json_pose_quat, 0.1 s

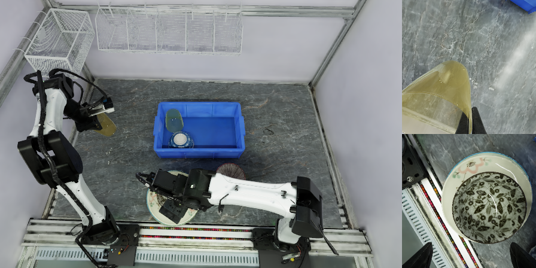R 91 67 162, 12 30 -95, 89 -46 -3, 87. L 364 389 160, 9 -26 -96, -87 -49 5, 4. Camera -104 -15 930, 50 1 -86, 3 -100 1
{"right": {"position": [0.091, 0.067, 0.162], "rotation": [0.099, -0.843, -0.512, -0.131], "gripper": 0.087}, "left": {"position": [0.364, 0.389, 0.160], "rotation": [0.090, 0.855, -0.499, 0.108], "gripper": 0.004}}

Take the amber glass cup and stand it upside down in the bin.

{"right": {"position": [0.105, 0.065, 0.174], "rotation": [0.188, -0.854, -0.466, -0.135], "gripper": 0.088}, "left": {"position": [0.353, 0.348, 0.200], "rotation": [0.137, 0.837, -0.499, 0.177], "gripper": 0.000}}
